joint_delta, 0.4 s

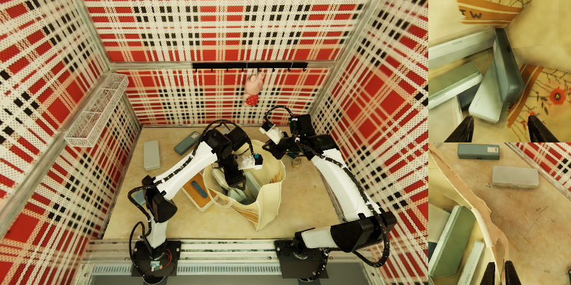R joints 13 81 88 -57 -20 -30, 345 -166 293, 50 47 -72, 74 -67 8, 9. L joints -51 110 122 -87 27 27, 195 -46 258, -22 -45 -86, -96 -8 28, 51. Camera -118 57 886, 63 0 -77, 0 -100 -1

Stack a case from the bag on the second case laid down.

R500500500500500500491 L478532456483532468499
